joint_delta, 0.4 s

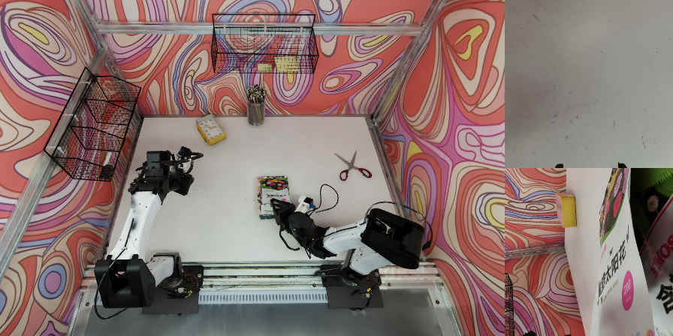R joints 62 82 14 49 29 101, 233 -46 94, 82 49 -30, -26 -14 -95, 20. L joints 0 63 52 -42 15 21, 296 261 166, 58 -26 -78, -42 -91 -1, 29. Camera -192 39 985, 54 -1 -84, -1 -100 0

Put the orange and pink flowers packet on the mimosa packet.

R473441596150436558510 L500500500500500500501
